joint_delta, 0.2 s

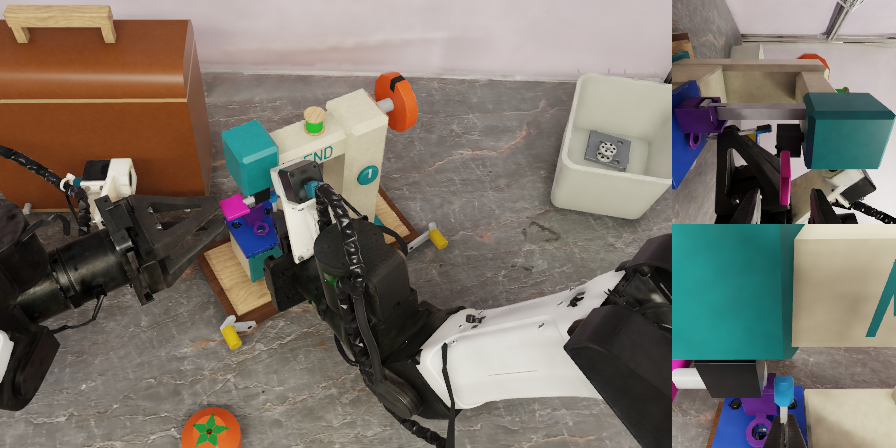R joints 46 110 48 47 15 5, 381 31 125, 84 49 -25, 50 -86 -1, 2. L joints -12 101 28 74 48 -90, 350 100 170, 50 -87 1, 0 1 100, 27. Camera -29 0 681, 59 -4 -81, -2 -100 4

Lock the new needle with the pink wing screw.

R509502507492515500498 L500500500500500500501
